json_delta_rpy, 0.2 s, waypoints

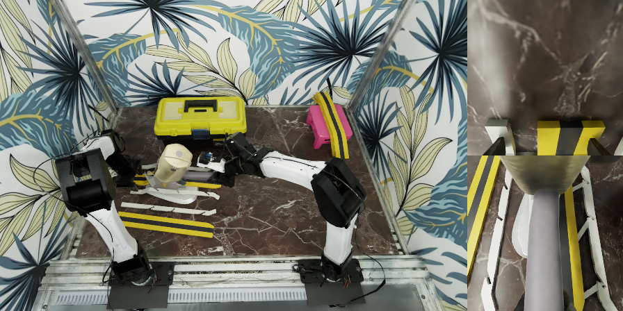R 294 88 109, 6 73 -68, 100 -9 -1, 25. L 330 381 20, -1 -19 -98, 100 -6 1, 66. Camera -140 24 891, 56 -2 -83, -2 -100 1

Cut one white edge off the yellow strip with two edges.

{"right": {"position": {"x": -10.2, "y": -9.8, "z": 0.0}, "rotation": {"roll": 3.0, "pitch": 1.3, "yaw": 2.7}, "grip": 0.00}, "left": {"position": {"x": -21.9, "y": -1.7, "z": -20.0}, "rotation": {"roll": -0.5, "pitch": 5.1, "yaw": -0.5}, "grip": 0.76}}
